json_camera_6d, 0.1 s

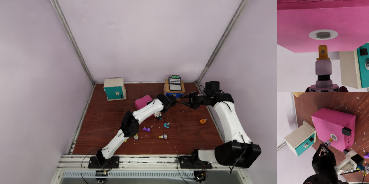R 303 56 744, -59 7 81, 18 98 5, 30. L 92 88 869, -38 -8 92, -87 36 -33, 30. Camera 873, -2 -64 -77
{"right": {"position": [0.303, 0.056, 0.744], "rotation": [0.790, -0.174, 0.588, 0.179, 0.983, 0.049], "gripper": 0.030}, "left": {"position": [0.092, 0.088, 0.869], "rotation": [0.309, 0.928, 0.206, -0.872, 0.363, -0.329], "gripper": 0.030}}

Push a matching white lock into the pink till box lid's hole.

{"right": {"position": [0.303, 0.055, 0.744], "rotation": [0.790, -0.174, 0.588, 0.180, 0.982, 0.050], "gripper": 0.030}, "left": {"position": [0.089, 0.093, 0.877], "rotation": [0.318, 0.927, 0.201, -0.867, 0.370, -0.333], "gripper": 0.000}}
